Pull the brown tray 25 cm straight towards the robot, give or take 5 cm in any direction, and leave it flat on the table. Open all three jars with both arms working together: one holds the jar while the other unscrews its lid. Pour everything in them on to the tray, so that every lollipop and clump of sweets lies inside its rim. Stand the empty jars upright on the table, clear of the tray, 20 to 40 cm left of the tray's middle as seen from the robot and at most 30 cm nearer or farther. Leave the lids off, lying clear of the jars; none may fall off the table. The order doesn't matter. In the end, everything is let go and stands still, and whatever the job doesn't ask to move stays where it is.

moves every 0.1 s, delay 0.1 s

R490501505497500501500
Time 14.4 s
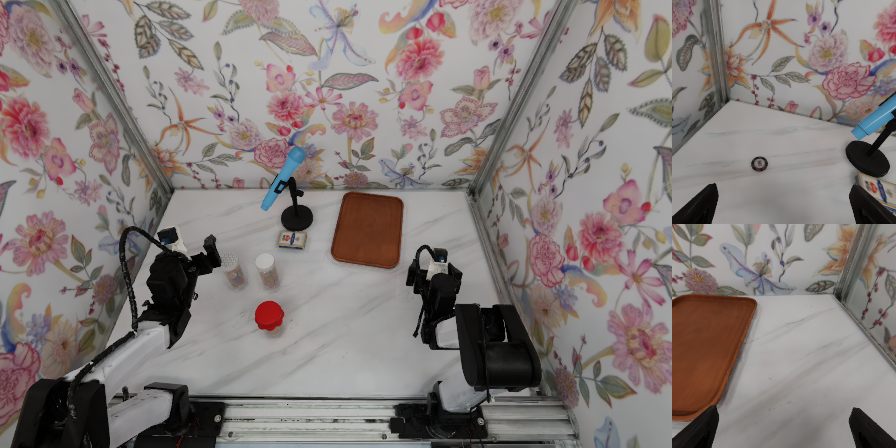C551 R562702378515526595599496485094 L401675379488517598598486515094

R481501510494501501500
R470501516491501502490
R468499520490503503490
R469501519488505503489
R471505517486506503494
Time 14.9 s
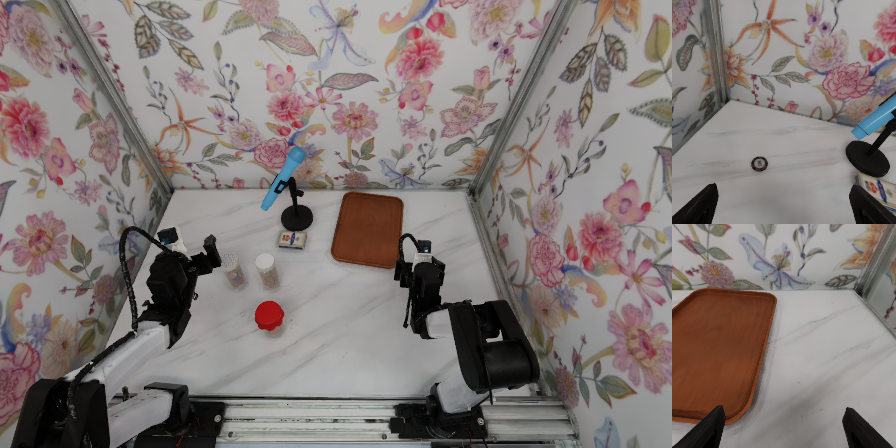C551 R549701385511534593599497490082 L401675379488517598598486515094

R471510516484507502492
R472515514482507501494
R472516513482506501491
R472515512483506501494
R471513513483506501492
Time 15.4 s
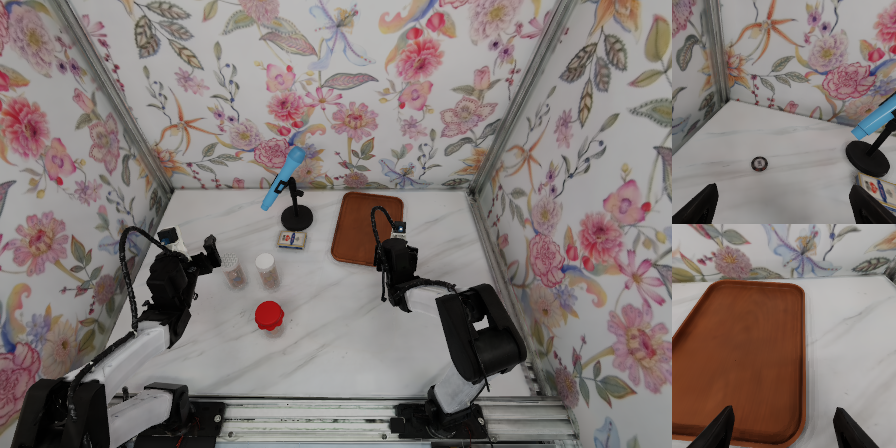C551 R535702393511547587599499488070 L401675379488517598598486515094

R470512513483506501494
R470511512483506501491
R470512511483506501494
R470513510483505500492
R470513509483505500494
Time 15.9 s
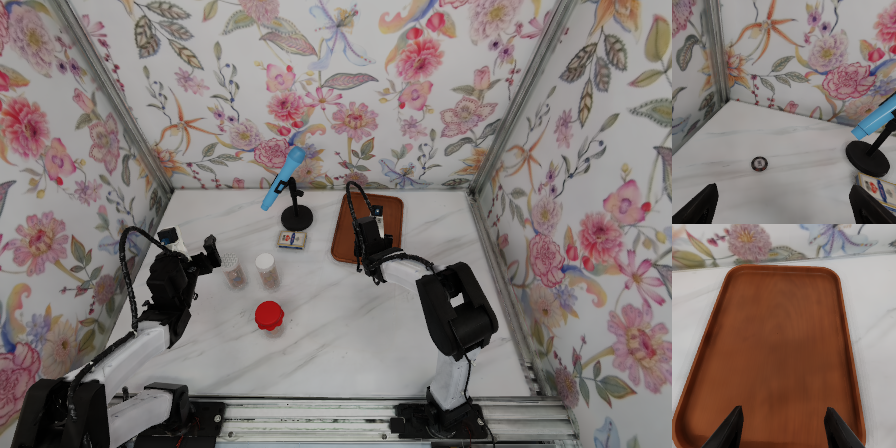C551 R519703403510563577599501486056 L401675379488517598598486515094

R470513509483505500491
R471512508483504500494
R482511502486504499500
R484512498487503498494
R485512497487502499494
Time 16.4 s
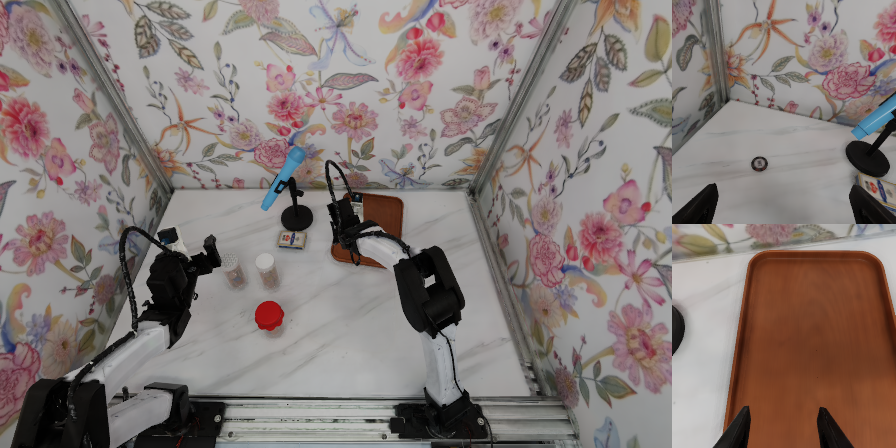C551 R507704409511573567599501483045 L401675379488517598598486515094

R482510501489502499500
R484509500490501500500
R487509497491501499495
R489509496491501499495
R490508497492501499500
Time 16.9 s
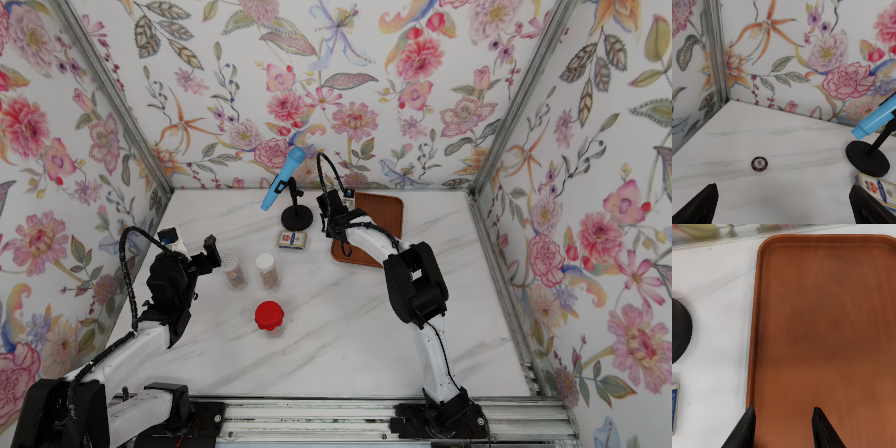C551 R501705412511578561598500482038 L401675379488517598598486515094

R491508497493501499500
R491507497494501499500
R491507497494501499500
R491507497494501499500
R494507496495500499500
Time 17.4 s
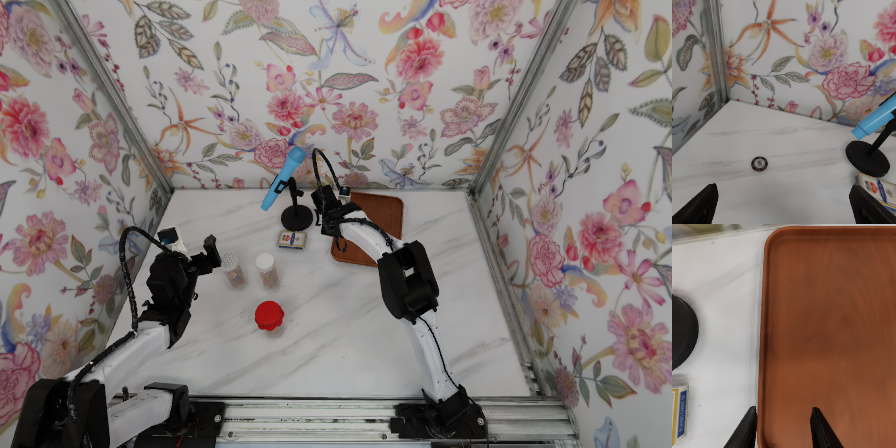C551 R498706413511581558598500481038 L401675379488517598598486515094

R497507495495500499500
R498507494496500499500
R498505496497500499500
R498505497
R498505497
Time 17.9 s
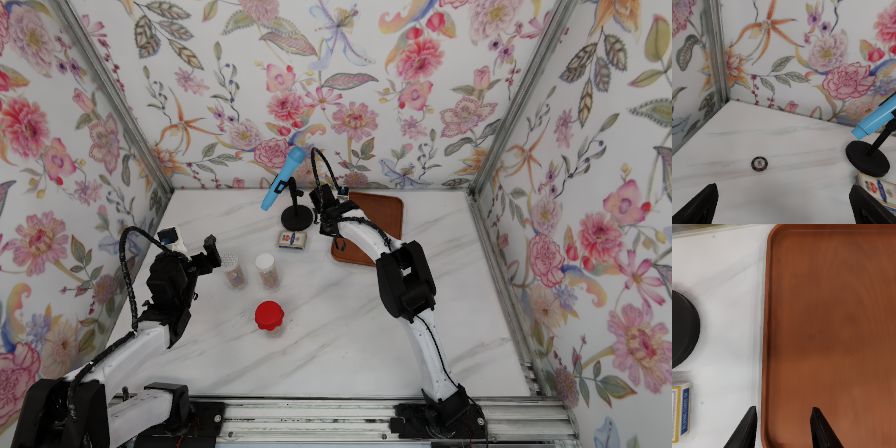C551 R498706413511582556598500481038 L401675379488517598598486515094

R498504497
R499503497
R499501498
hold
hold
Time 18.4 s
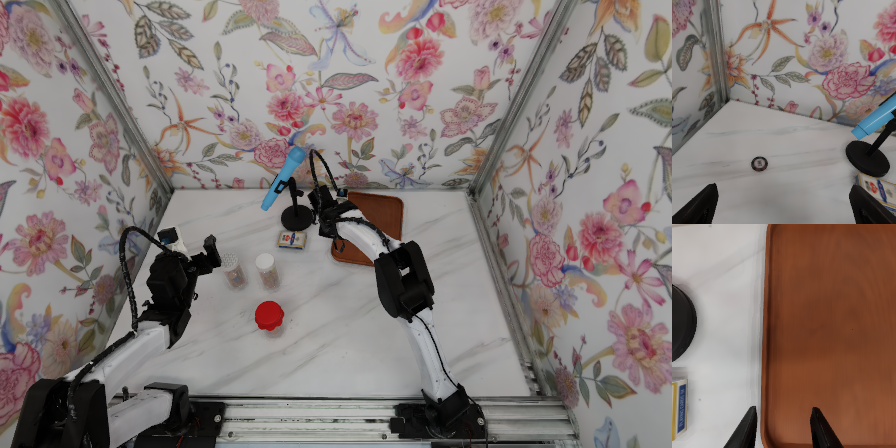C551 R497708412511583554598499481038 L401675379488517598598486515094

hold
R495508506
R491517511
R488526514500501500494
R488532512500501499494
R490528510500501500494
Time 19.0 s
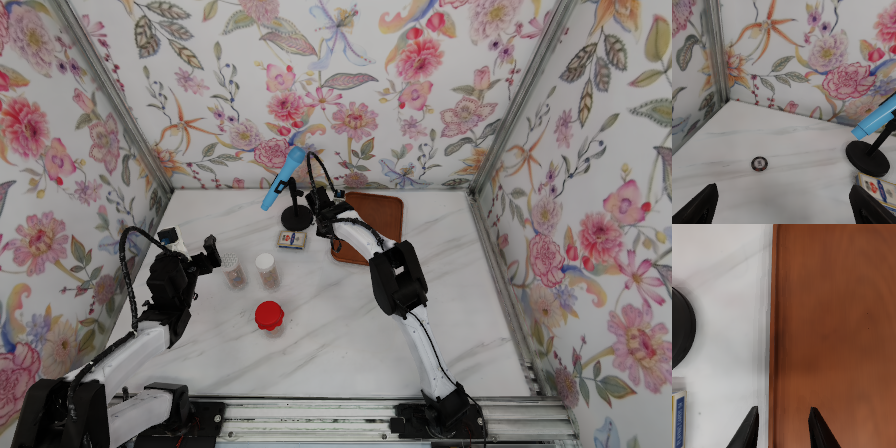C551 R495713415512584554598499481034 L401675379488517598598486515094

R493522508
R496513507503500501500
R498508507504500501500
R499508505503500501500
R501512502
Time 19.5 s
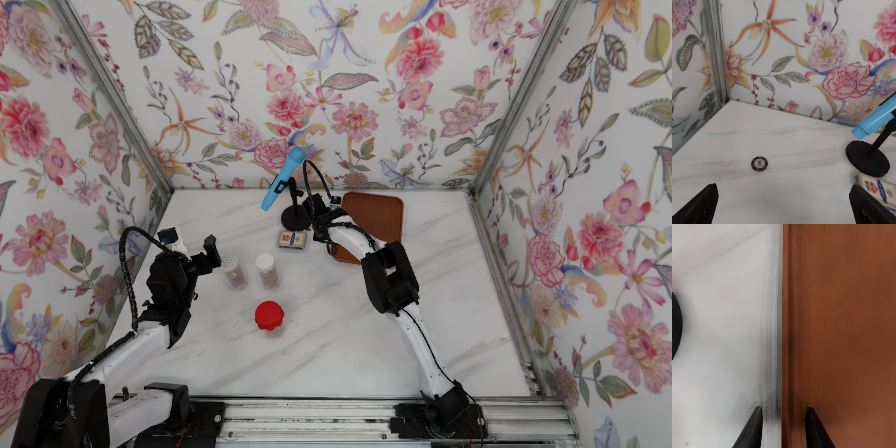C551 R492721417511583554598499481030 L401675379488517598598486515094

R502512500500500499492
R503511499500500499492
R503510498499500499484
R503509498499500499486
R503508498500500499489
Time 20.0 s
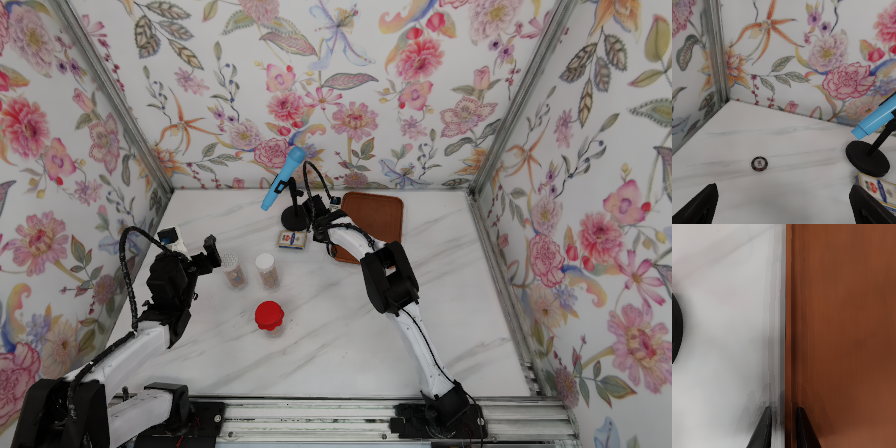C551 R492722418511583555598500481013 L401675379488517598598486515094

R503508498500500499492
R502507498499500499495
R502507498
R502507498
R502506498
R503506491
R503506483
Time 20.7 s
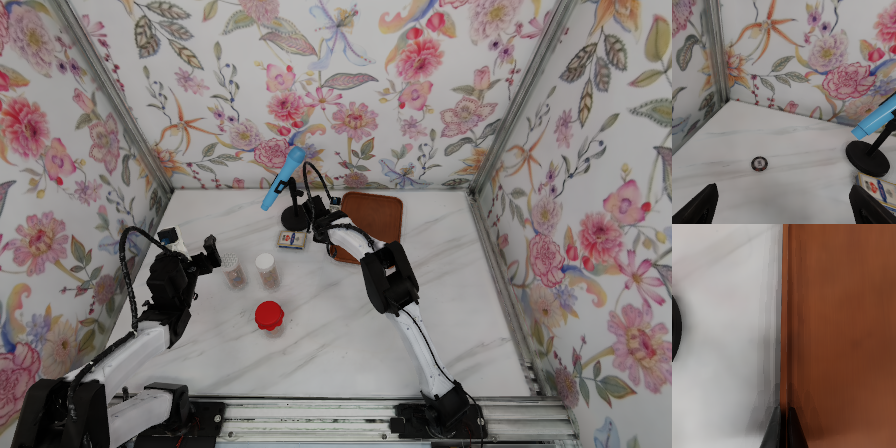C551 R492722418511582556598500481005 L401675379488517598598486515094

R503506472
R503506464497500499496
R503505455496501499496
R502505449495501499496
R501505446494501499496
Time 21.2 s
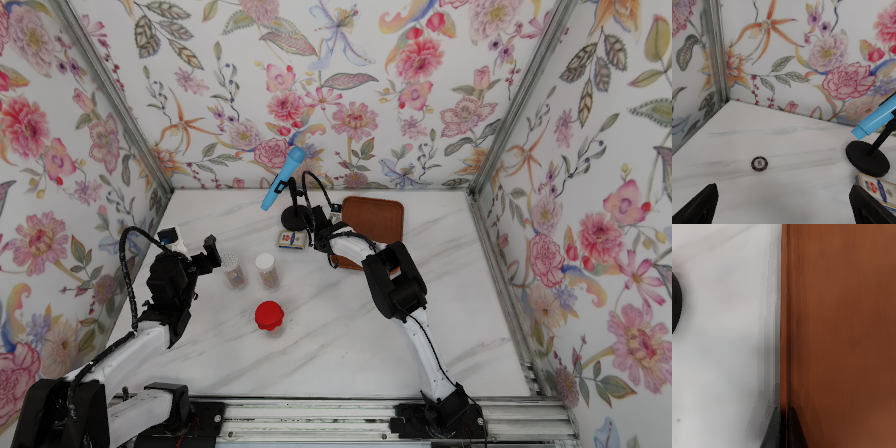C551 R493722410511579560598501481005 L401675379488517598598486515094

R501504445493501499496
R502504444493501500496
R503504444493501500496
R503503444493501500496
R503503445493501501496
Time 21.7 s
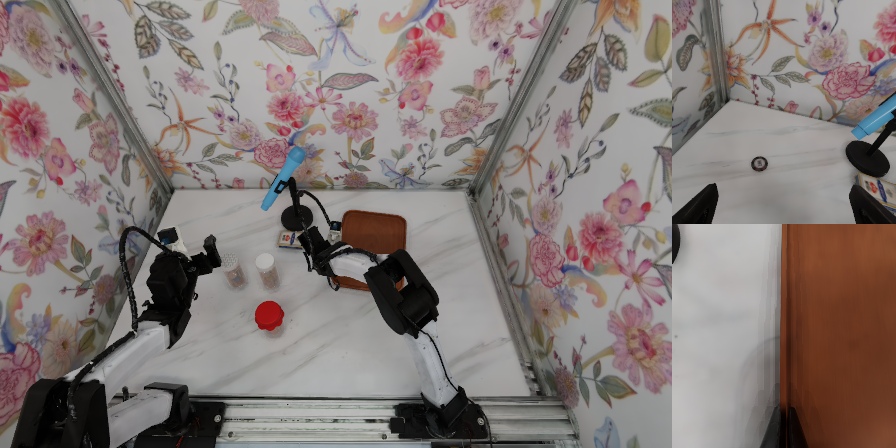C551 R493722393512579561598499482005 L401675379488517598598486515094

R503503445493501501496
R503503445493502501496
R503502445493502501496
R503502445494502501496
R504502444493502501496
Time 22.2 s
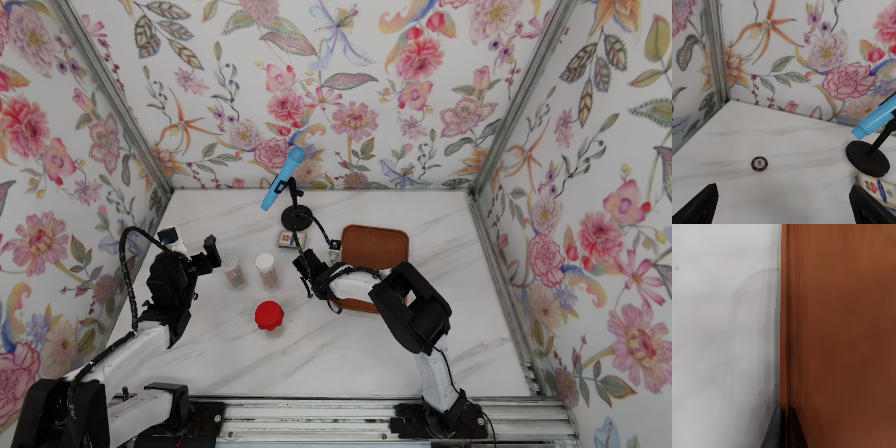C551 R492722376512579561598499482005 L401675379488517598598486515094

R505502445493502501496
R506501448493502501496 L508502500495503501500
R506501451494503501496 L515505500489505503500
R506501457494503500496 L522506499483508505500
R506501461494503500496 L528501500481510506500
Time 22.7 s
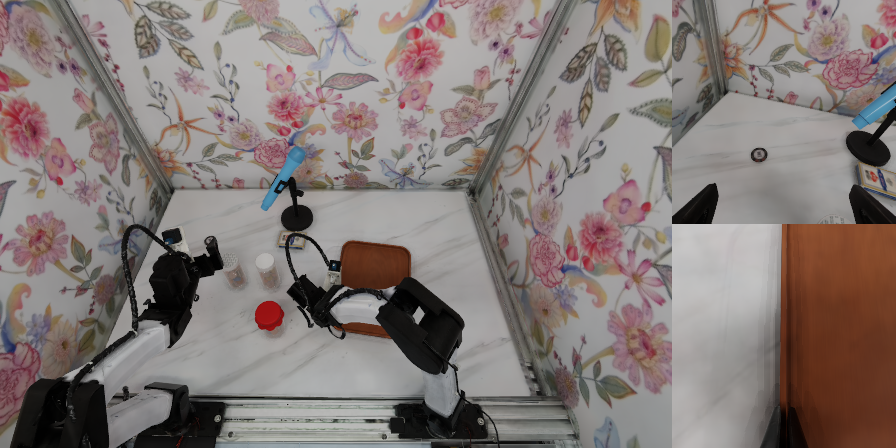C551 R492722359511579561599499483005 L403678378490524597598488513094

R507501472494503501522 L528503496479510506500
R507501479493503501522 L528509491477511507500
R507489486494502500518 L526515485474511507500
R503472493497502500500 L525518482473511508500
R500466485502499500500 L525519479473511508500
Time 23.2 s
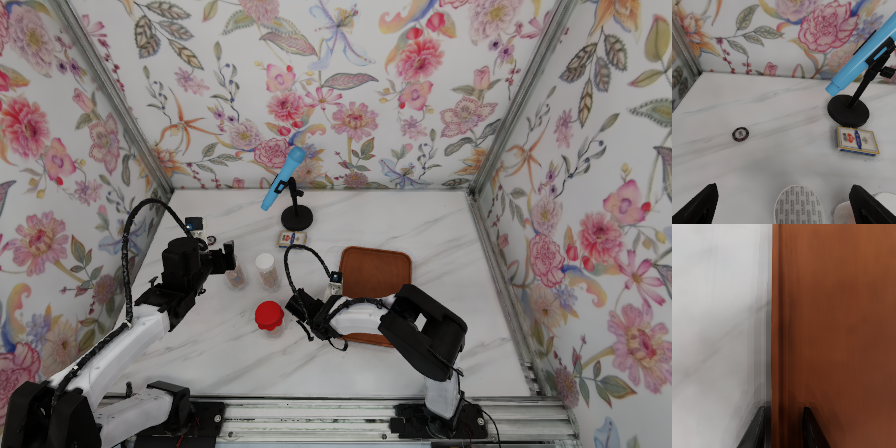C551 R493724352512582557598499482027 L415678377500545589600497501094

R492460480510496502500 L524519477473511508500
R484464473517493503500 L523518474473511508500
R484474471522493501500 L522516472473511508500
R481481475525495501500 L522515470473511508500
R475481481528496503500 L521514468473511508500
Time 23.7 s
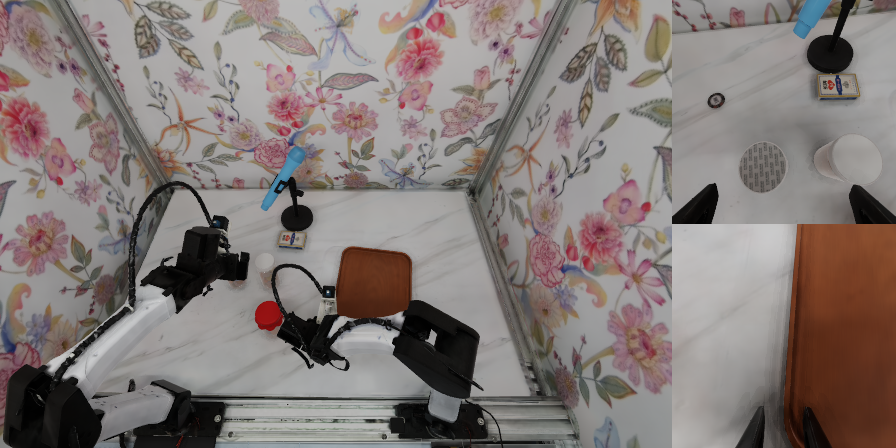C551 R488719339506576564600498493027 L425682370507570571599504486094

R470480487529497504500 L520514466473510508500
R468483489529497504500 L519514464473510508500
R467482490528497504509 L518513462473510507500
R464479491527496505509 L516512460473510507500
R458476493527496506520 L515511457473509507500
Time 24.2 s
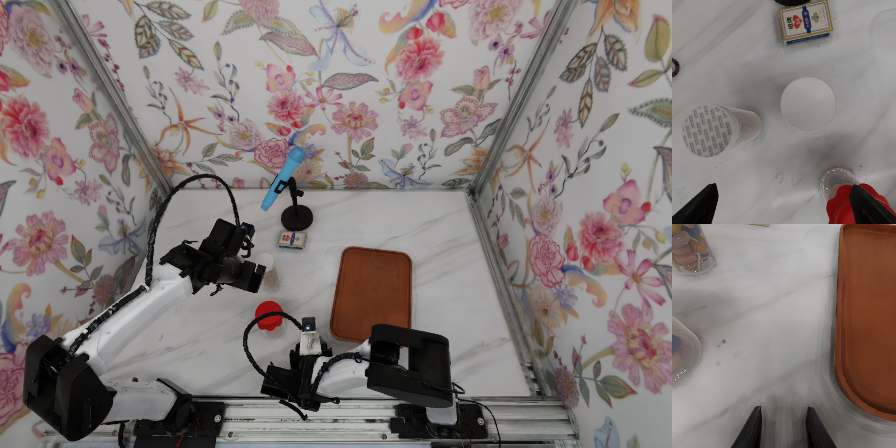C551 R477721329497556583600497505033 L435687360508589545595507469094

R455474494526496507516 L515510455474509507500
R465474498520498506509 L509507464480506506500
R470474499518499505523 L506505467482505505495
R472474501516499505523 L505503470483504505495
R471477499515498504512 L505502472484503504500
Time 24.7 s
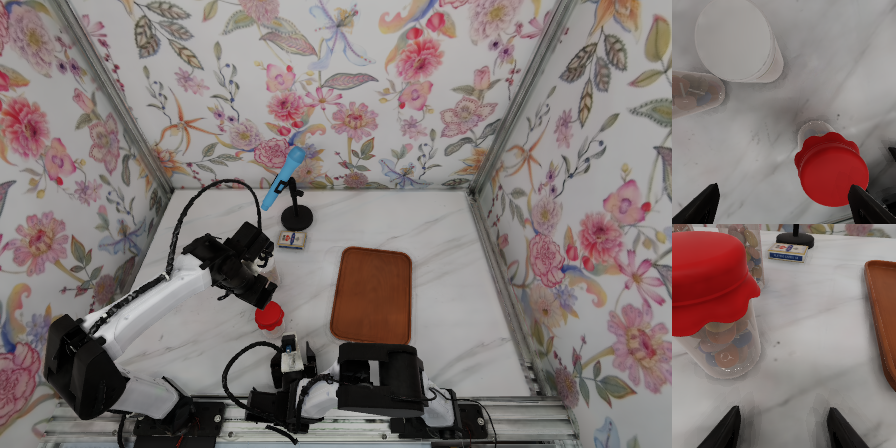C551 R464720326489536593599499512073 L442690347504598520590505456089

R475480498513499503500 L505502475486503504500
R477479498512499503518 L503502477488502503500
R479479499511500504518 L502500480490501503500
R482479499510500503510 L502499483491501503500
R483480499509500503500 L502499484491501503500
